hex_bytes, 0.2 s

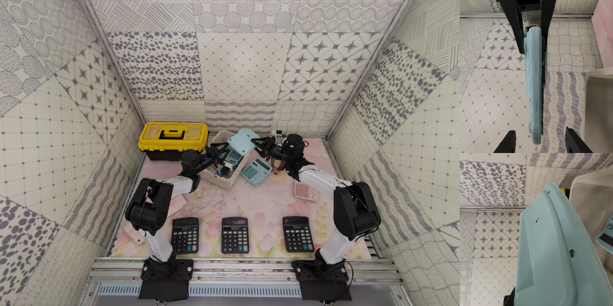R 109 620 571, -81 11 57, 12 99 -2, 28. L -16 640 556, 81 -9 58, 8 100 4, 45. Camera 883, 0 77 64, 100 0 0

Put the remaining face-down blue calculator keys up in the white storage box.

8007FC7FF800800800FFF7FB80387B7F98047FE7F6
